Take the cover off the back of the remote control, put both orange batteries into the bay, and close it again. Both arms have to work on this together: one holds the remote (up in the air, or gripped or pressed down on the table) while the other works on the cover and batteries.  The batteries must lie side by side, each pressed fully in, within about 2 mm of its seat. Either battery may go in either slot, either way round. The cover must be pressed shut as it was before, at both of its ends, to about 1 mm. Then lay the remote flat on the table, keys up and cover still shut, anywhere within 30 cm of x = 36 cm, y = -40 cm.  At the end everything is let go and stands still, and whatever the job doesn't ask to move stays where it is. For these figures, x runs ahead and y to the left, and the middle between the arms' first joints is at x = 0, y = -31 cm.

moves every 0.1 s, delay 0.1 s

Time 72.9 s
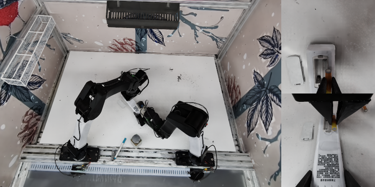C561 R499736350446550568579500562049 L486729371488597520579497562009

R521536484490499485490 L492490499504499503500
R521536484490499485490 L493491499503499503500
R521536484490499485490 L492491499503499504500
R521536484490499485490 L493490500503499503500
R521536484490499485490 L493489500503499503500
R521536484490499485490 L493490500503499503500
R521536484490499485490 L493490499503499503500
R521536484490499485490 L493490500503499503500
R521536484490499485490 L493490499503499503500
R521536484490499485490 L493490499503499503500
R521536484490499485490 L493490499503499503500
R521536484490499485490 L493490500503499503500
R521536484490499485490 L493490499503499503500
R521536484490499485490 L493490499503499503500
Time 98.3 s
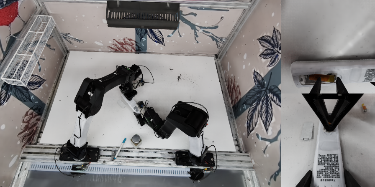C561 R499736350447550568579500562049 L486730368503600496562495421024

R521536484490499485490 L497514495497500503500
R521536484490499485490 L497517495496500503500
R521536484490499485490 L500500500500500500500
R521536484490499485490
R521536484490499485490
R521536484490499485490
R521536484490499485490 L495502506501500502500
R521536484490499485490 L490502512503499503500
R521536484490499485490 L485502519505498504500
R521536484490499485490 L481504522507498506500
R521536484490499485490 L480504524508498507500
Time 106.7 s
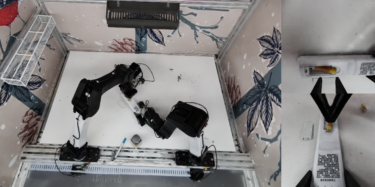C561 R499736350447550568579500562049 L486725368505600499562497421023

R519536485490499485490 L503502497
R519536485490499485490 L503501498
R519536485490499485490 L501501499
R519536485490499485490
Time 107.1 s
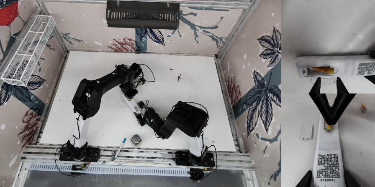C561 R499736350447550568579500562049 L487725367505600499561496421025

R519536485490499485490
R519536485490499485490
R519536485490499485490
R519536485490499485490
R519536485490499485490
R519536485490499485490 L500504499
R519535485490499485490 L499507498499500501500
R519536485490499485490 L499507498
R519536485490499485490 L500508499498500501500
R519535485490499485490 L500510499
R519536485490499485490 L500510499
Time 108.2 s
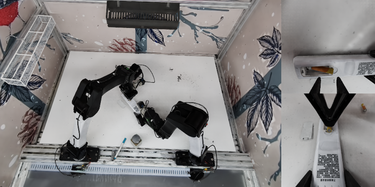C561 R499736350447550568579500562049 L487726367504600498561496421025

R519536485490499485490 L499513499497500502500
R519536485490499485490 L499515498497500502500
R519536485490499485490 L499515498497500502500
R519536485490499485490 L499518498496500503500
R519536485490499485490 L498521497495500503500
R519536485490499485490 L498520497496500503500
R519536485490499485490 L499519498496500503500
R519536485490499485490 L498518498496500503500
R519536485490499485490 L498517498496500503500
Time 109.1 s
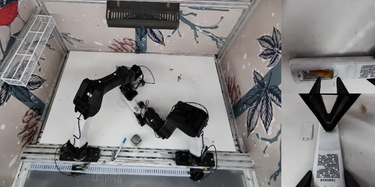C561 R499736350447550568579500562049 L486729366503600496561495421025

R519536485490499485490 L498518497496500503500
R519536485490499485490 L498518498496500503500
R519536485490499485490 L498517498497500503500
R519536485490499485490 L498520497496500503500
R519536485490499485490 L500500500500500500500
R519536485490499485490
R519536485490499485490
R519535485490499485490
R519535485490499485490 L495502507502499501500
R519536485490499485490 L490503514503499503500
R519536485490499485490 L485503523506498504500
R519536485490499485490 L481503530508498505500
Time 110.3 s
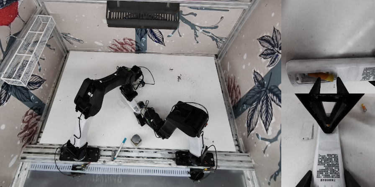C561 R499736350447550568579500562049 L486730366502600495561495421025

R519536485490499485490 L478502535509498506500
R520536485490499485490 L479502536510498507500
R519536485490499485490 L480503532510498508500
R519536485490499485490 L477505532510497509500
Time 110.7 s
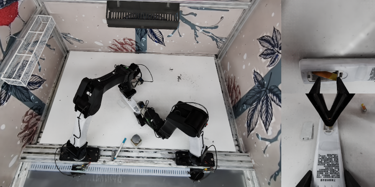C561 R499736350447550568579500562049 L484729370502600498562497422026

R519536485490499485490 L476508530509497509500
R519536485490499485490 L477509529509497509500
R519536485490499485490 L476513528508497510500
R519536485490499485490 L475518527507497511500
R519536485490499485490 L477524521504498510500
R519536485490499485490 L479528515502499510500
R519535485490499485490 L485527507499500508493
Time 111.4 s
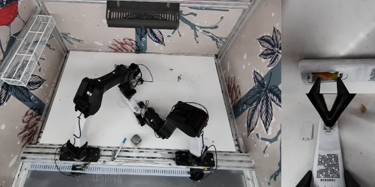C561 R499736350447550568579500562049 L484730370503600497562496422026

R519536485490499485490 L491524499497500505493
R519536485490499485490 L496522493494501504488
R519536485490499485490 L500523485491502502489
R520536485490499485490 L500523484491502502492
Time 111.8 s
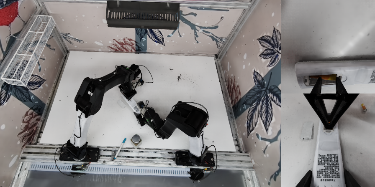C561 R499736350447550568579500562049 L485731369503600495561495421019

R520536485490499485490 L498522486491501502500
R519536485490499485490 L498520488492501502500
R519536485490499485490 L497520488492501502500
R519535485490499485490 L497520488492501502500
R520536485490499485490 L496520489492501502500
R519536485490499485490 L496520489492501502500
R519536485490499485490 L496520489492501502500
R519536485490499485490 L497520488492501502500
R519536485490499485490 L497520488492501502500
R520536485490499485490 L497512490493501502500
R519536485490499485490 L497503492494500501500
R519536485490499485490 L499484498497498501500
R520536485490499485490 L501465505501496501500
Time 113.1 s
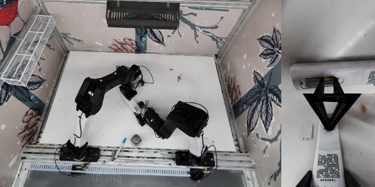C561 R499736350447550568579500562049 L485731368503600494561493421015

R519536485490499485490 L506464527507481502500
R519536485490499485490 L509470546513467503500
R519536485490499485490 L508485558516454503505
R519536485490499485490 L504504562515446504505
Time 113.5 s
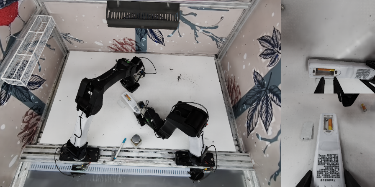C561 R499736350447550568579500562049 L490718377507600505574498433015

R519536485490499485490 L500515561514442502507
R519535485490499485490 L499514562516439499505
R519535485490499485490 L496506562519438494507
R519536485490499485490 L494501562522438491505
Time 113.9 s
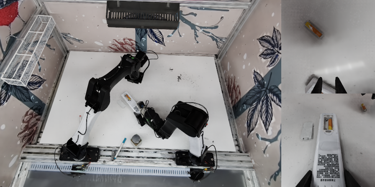C561 R499736350447550568579500562049 L495720394502598521598502479022

R519536485490499485490 L490500560523439488506
R519536485490499485490 L488501559524440486500
R519536485490499485490 L487509544518454490500
R519536485490499485490 L488515530512468494500
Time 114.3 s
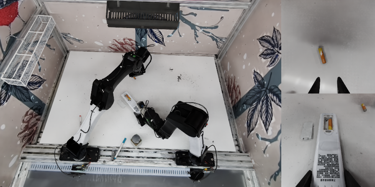C561 R499736350447550568579500562049 L496719408499593537596490528027

R519536485490499485490 L490517518506481499500
R520536485490499485490 L492517514504489501500
R519536485490499485490 L492516511503493502500
R519536485490499485490 L491515507502495504500
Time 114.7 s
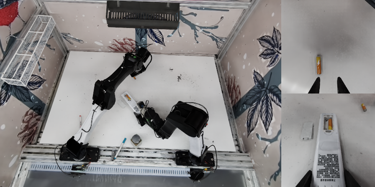C561 R499736350447550568579500562049 L496722414495590543585481549027

R519536485490499485490 L491512507502496504500
R519536485490499485490 L492508508502497503500
R519536485490499485490 L492508508502498503500
R519536485490499485490 L492508508502498503500
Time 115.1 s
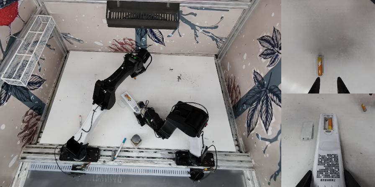C561 R499736350447550568579500562049 L495723413494590543584482550027

R519536485490499485490 L492508508502498503500
R519536485490499485490 L493508508502498503500
R519536485490499485490 L492508508502498503500
R519536485490499485490 L492508508502498503500
R519536485490499485490 L492508508502498503500
R519536485490499485490 L492508508502498503500
R519536485490499485490 L492508507502498503500
R519536485490499485490 L493508507502498503500
R519536485490499485490 L494509504501499503500
R519536485490499485490 L496507503
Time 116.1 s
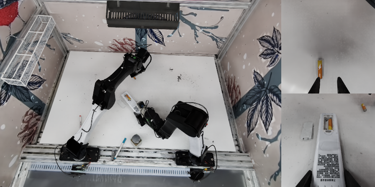C561 R499736350447550568579500562049 L494724415493589544584481551027

R519536485490499485490 L497507502
R519536485490499485490 L497504502
R519536485490499485490 L498504502
R519536485490499485490 L498504502
R519536485490499485490 L498504502
R519536485490499485490 L497504502
R519536485490499485490 L497504502
R519536485490499485490 L498504502
R519536485490499485490 L497504502
R519536485490499485490 L497504502
R519536485490499485490 L497504502
R519536485490499485490 L496507501499499502500
R519536485490499485490 L495509500499498502500
R519536485490499485490 L495510500499498502500
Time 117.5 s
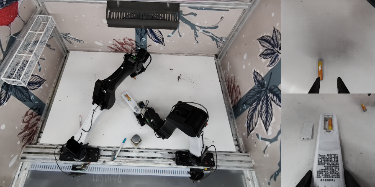C561 R499736350447550568579500562049 L494725415493589544584482551027

R519535485490499485490 L495511499499498503500
R519536485490499485490 L495514499498499503500
R519536485490499485490 L495512500499499503500
R519536485490499485490 L496515499498499503500
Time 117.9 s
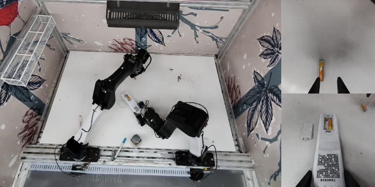C561 R499736350447550568579500562049 L494725415492590544584482552027

R519536485490499485490 L495517499498499503500
R519536485490499485490 L496515499498499503500
R519536485490499485490 L496515499498499503500
R519536485490499485490 L496515499498499503500
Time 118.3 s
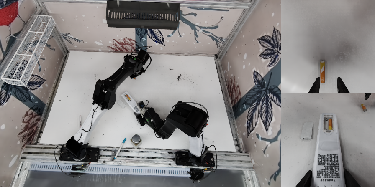C561 R499736350447550568579500562049 L493728414491590542584484552027

R519535485490499485490 L496513500499499503500
R519536485490499485490 L496512500499499502500
R519536485490499485490 L496513500498499503500
R519536485490499485490 L496513499498499503500
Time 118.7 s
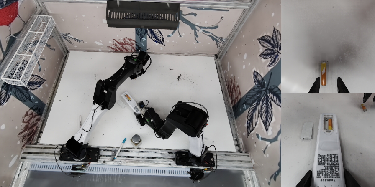C561 R499736350447550568579500562049 L493730414490590541584485552027

R519536485490499485490 L496513499498499503500
R519536485490499485490 L495512498498499503500
R519536485490499485490 L496508499
R519536485490499485490 L495511498498499503500
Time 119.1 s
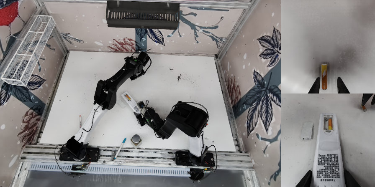C561 R499736350447550568579500562049 L493732414489591540584486552027

R519535485490499485490 L495514498498499503500
R519536485490499485490 L495511498498499503500
R519536485490499485490 L495512498498499503500
R519536485490499485490 L495515497498499503500
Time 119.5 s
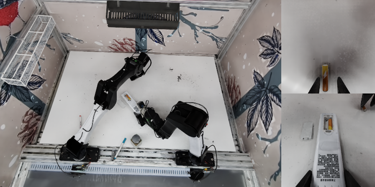C561 R499736350447550568579500562049 L493734414489591540584487553027

R519536485490499485490 L495514497498499503500
R519535485490499485490 L495515497498499503500
R519536485490499485490 L496513498498499503500
R519536485490499485490 L496513499498499503500
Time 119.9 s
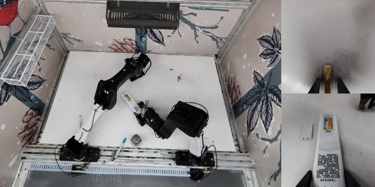C561 R499736350447550568579500562049 L493736413488592538584489553027

R520536485490499485490 L495515498498499503500
R519536485490499485490 L500500500500500500500
R519536485490499485490 L500500500
R519536485490499485490
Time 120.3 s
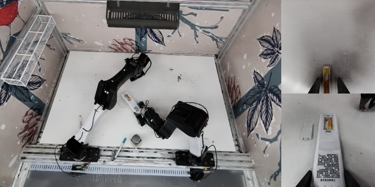C561 R499736350447550568579500562049 L493736414488591539584488553027

R519536485490499485490
R519536485490499485490 L499507497498500501500
R519536485490499485490 L498513494496500501500
R519536485490499485490 L498512494496500501494
R519536485490499485490 L498512494496500501494
R519536485490499485490 L498512494496500501488
R519536485490499485490 L498512494496500501488
R519536485490499485490 L498511494496500501489
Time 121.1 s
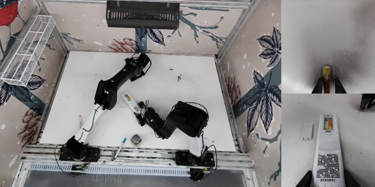C561 R499736350447550568579500562049 L493736414488591539584489553017

R519536485490499485490 L499511495496500501491
R519535485490499485490 L500511496497500500493
R519536485490499485490 L501510496497501500494
R519536485490499485490 L501511496497501500495
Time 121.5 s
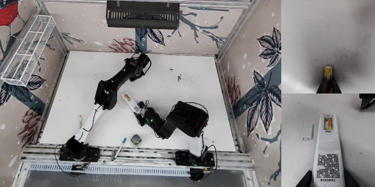C561 R499736350447550568579500562049 L492736413487592538584490553009

R519536485490499485490 L501510496497501500495
R519536485490499485490 L501502498499501499504
R519536485490499485490 L502493499501500498500
R519536485490499485490 L504472503505500496500
R519535485490499485490 L506452506509500494500
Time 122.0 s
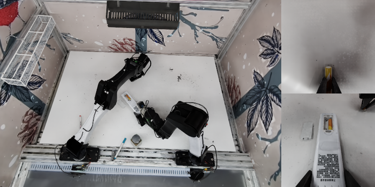C561 R499736350447550568579500562049 L492736413487591538584490553009

R519536485490499485490 L506444488507499496500
R519536485490499485490 L507437472506497497500
R519536485490499485490 L504440456505496498500
R519536485490499485490 L503449448504496500500
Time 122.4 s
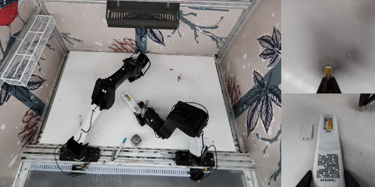C561 R499736350447550568579500562049 L490732409486592536583491555009

R519536485490499485490 L496464443503495502500
R519536485490499485490 L489474445503494502500
R519535485490499485490 L481481446503494503500
R519535485490499485490 L479482448504494503500
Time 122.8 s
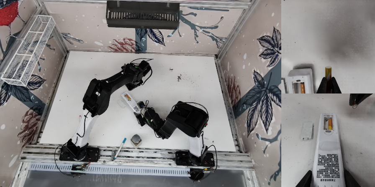C561 R499736350447550568579500562049 L489725388482593532582497557009

R519536485490499485490 L484485464506495502500
R519536485490499485490 L488490477507496501500
R519536485490499485490 L495495492507498499500
R519536485490499485490 L498497499507498499500
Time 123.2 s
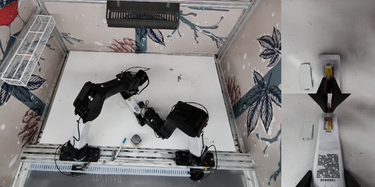C561 R499736350447550568579500562049 L481725373476593529580502560009

R519535485490499485490 L501494504507499499500
R519536485490499485490 L502493505507500499500
R519536485490499485490 L501493504506500499500
R519536485490499485490 L500494502505500500500
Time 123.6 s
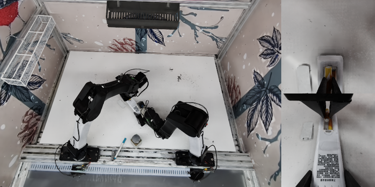C561 R499736350447550568579500562049 L481729372477593530579500562009

R519536485490499485490 L500491502505500500500
R519536485490499485490 L500490502504500500500
R519536485490499485490 L499490501504500501500
R519536485490499485490 L499489501504500501500
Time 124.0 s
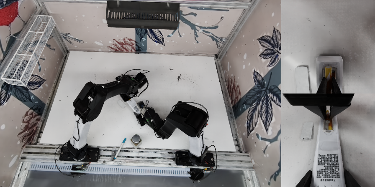C561 R499736350447550568579500562049 L481730373478592531579499562009

R519536485490499485490 L499489501504500501500
R519536485490499485490 L499489501504500501500
R519536485490499485490 L499489501504501501500
R519536485490499485490 L500490500503501500500
R519535485490499485490 L500490500
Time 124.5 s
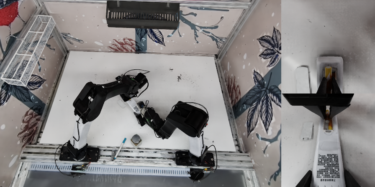C561 R499736350447550568579500562049 L481729373477592532579499562009

R519536485490499485490 L501490501
R519536485490499485490 L500490501
R519536485490499485490 L500490501
R519536485490499485490 L500490501
R519536485490499485490 L500491501
R519536485490499485490 L500491501
R519536485490499485490 L500491501
R519536485490499485490 L500491501
R519535485490499485490 L500490501
R519536485490499485490 L501491501
